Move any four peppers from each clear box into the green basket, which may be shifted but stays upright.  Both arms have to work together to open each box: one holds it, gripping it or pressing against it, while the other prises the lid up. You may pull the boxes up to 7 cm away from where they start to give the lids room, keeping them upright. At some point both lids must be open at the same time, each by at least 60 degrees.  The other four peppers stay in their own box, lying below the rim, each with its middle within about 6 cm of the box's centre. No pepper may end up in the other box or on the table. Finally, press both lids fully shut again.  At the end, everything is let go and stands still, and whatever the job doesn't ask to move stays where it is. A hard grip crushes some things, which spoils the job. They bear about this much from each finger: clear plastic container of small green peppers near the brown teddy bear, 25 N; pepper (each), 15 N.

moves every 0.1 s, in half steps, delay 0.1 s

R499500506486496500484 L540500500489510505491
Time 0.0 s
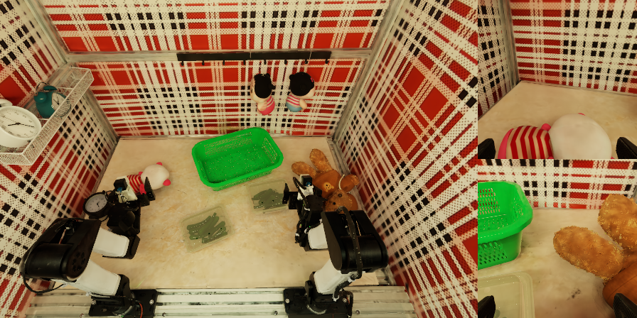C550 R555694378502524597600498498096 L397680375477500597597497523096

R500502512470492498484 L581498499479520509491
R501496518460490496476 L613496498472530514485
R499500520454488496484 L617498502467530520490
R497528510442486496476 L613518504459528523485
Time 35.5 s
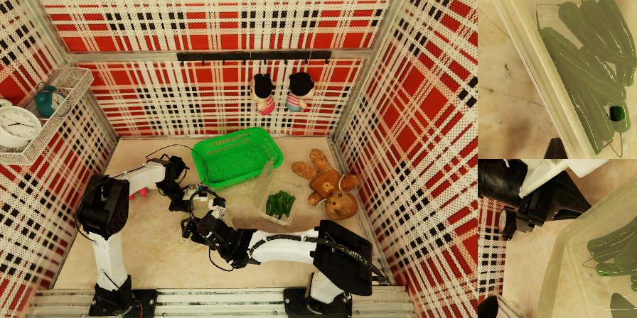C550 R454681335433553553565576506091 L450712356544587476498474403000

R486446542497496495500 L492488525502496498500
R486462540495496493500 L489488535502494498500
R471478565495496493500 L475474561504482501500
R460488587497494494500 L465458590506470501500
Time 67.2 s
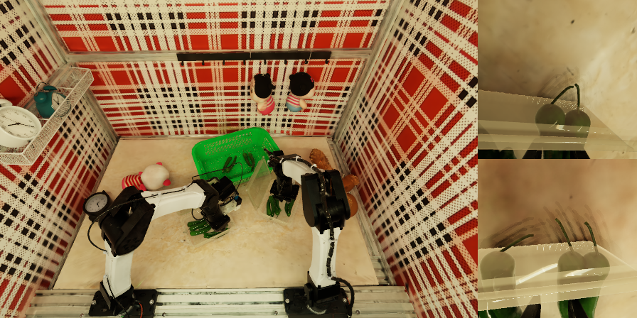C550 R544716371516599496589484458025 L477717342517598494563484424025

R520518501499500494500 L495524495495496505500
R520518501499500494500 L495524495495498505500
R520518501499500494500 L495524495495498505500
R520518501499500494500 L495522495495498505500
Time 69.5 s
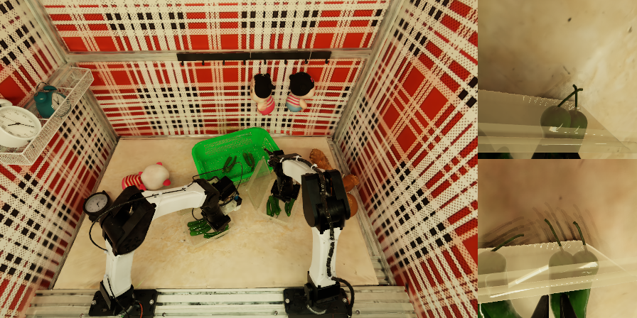C550 R545713371519598496589481458012 L478715341516598491564482426015

R486388496507498509500 L470384512507508505500
R483374473510498517500 L455368504515518508500
R479360465515496524500 L442358498521526509500
R483392473513496520500 L450390497517522508500
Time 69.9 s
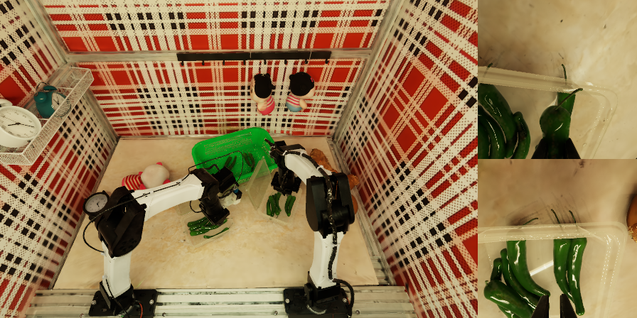C550 R543699370512599500590489458012 L475701343514599493560486421015

R490432484508496513500 L462430499511514508500
R495470493501496506500 L472466500507508507500
R499484496 L478478501505504505500
R500484498 L485478506506504503500
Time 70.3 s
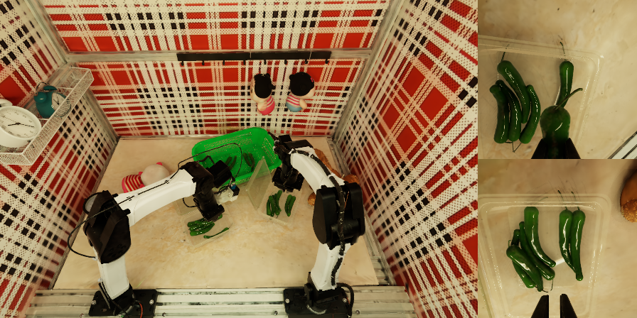C550 R541692368507600503591495458012 L472694342512599495556490418015

R502484502 L487478506506502501500
R501484504 L489478507506502501500
R501488504 L495478507506500499500
R502492502 L499480506505500497500
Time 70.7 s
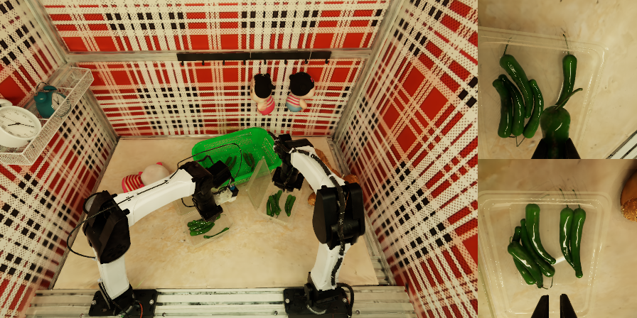C550 R541691368506600503591496459012 L470693342509599496555492417015

R504496501 L501488504
R504496501
R502496500
R500496500
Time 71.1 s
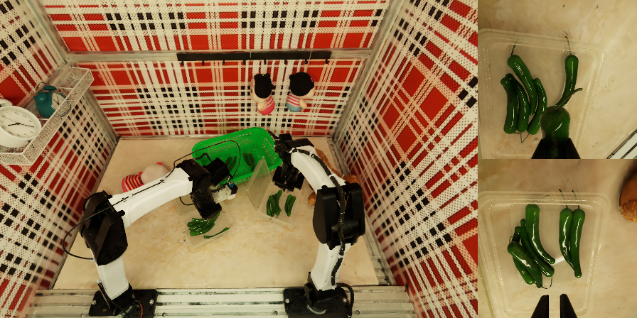C550 R541691368506600503591495460012 L470691343511599498555492417015

R500496500
R500496500
hold
hold
hold
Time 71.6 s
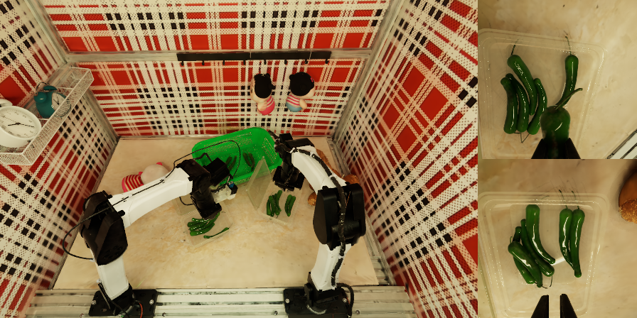C550 R541690368506600504591496459012 L470691343511599498555492417015

hold
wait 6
R493524519503504506510
R489548537505508511510
R485566548504510515506
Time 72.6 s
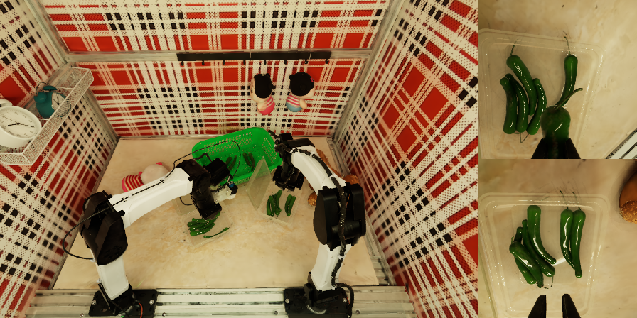C550 R541691370504600506591499459021 L471691343511599498555492417015

R483590548502510516500
R482606544500510516500
R483594534498508514500
R486590526501506510500
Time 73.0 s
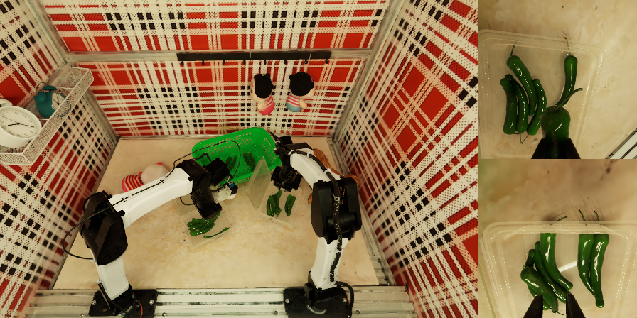C550 R539702376498600507589505455021 L471691343511599498555492417015

R489590521501504506500
R492584511
R493576509
R493564509
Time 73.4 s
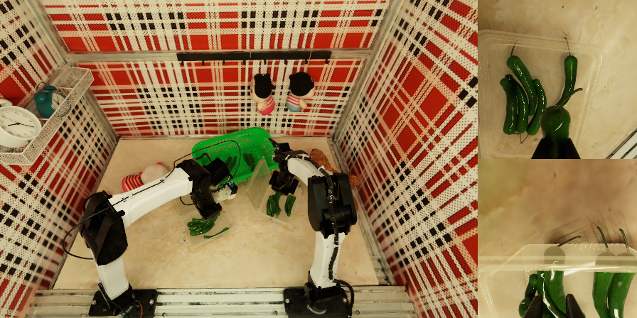C550 R538712378496600508589507455021 L471691343511599498555492417015

R493560505
R494550501
R494542497494502501500
R495532495494502501495
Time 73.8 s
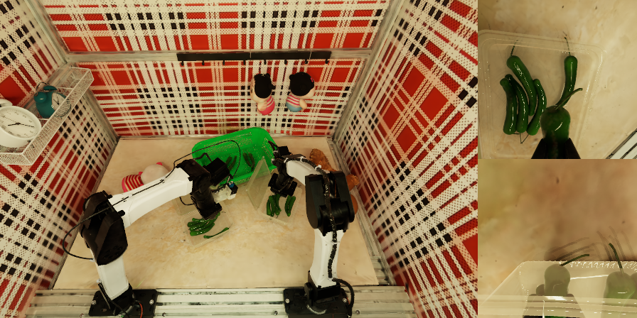C550 R538715379496599510589508454021 L471691343511599498555492417015

R497530495494502501495
R497530494494502501495
R497530494494502501495
R497526494494500501495
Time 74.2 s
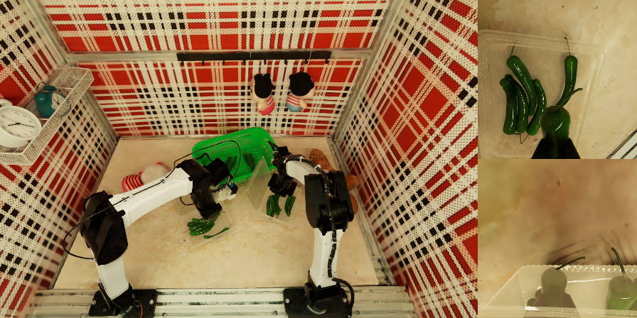C550 R538716379496599510588508454015 L471691343511599497555492417015

R497522492
R499520492
R501520494
R501516492
R501512492
R501500492
R503488492
R503458490
R505428491
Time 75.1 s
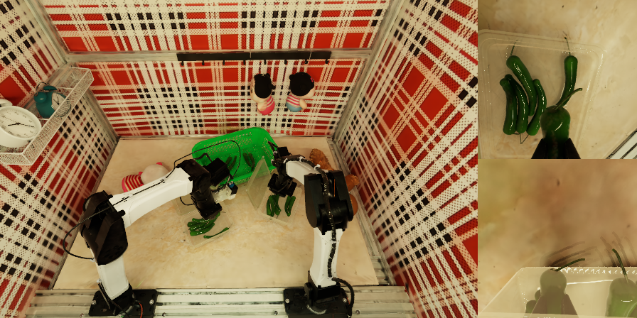C550 R538716379496600509588508454014 L471691343511599497555492417015

R506398483497498495500
R509374477499494494500
R511356461500490488500
R514350445501486480500
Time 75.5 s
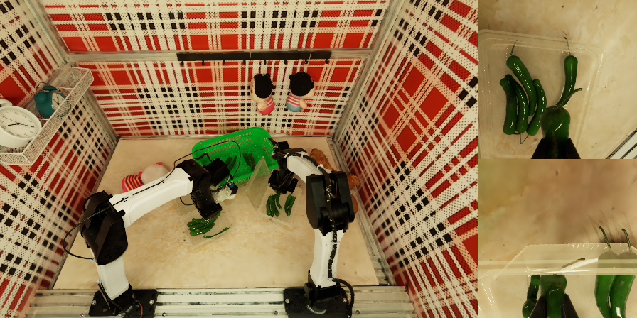C550 R538705377496600505588506454014 L471691343511599497555492417015

R515386452500486482500
R511426461500488486500
R511458477499492490500
R512470488501494492500
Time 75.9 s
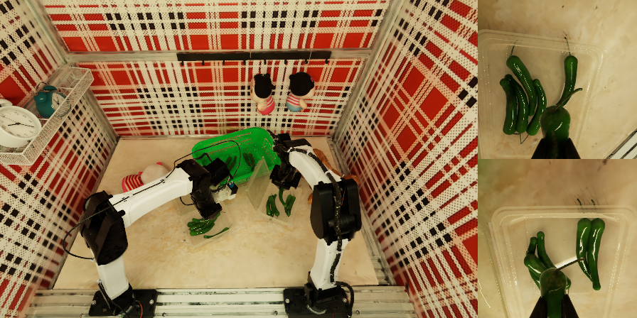C550 R538694372501600504590501457014 L471691343511599497555492417015

R509468493503494494500
R506468497505494495500
R506470501507496495500
R504474503506496497500
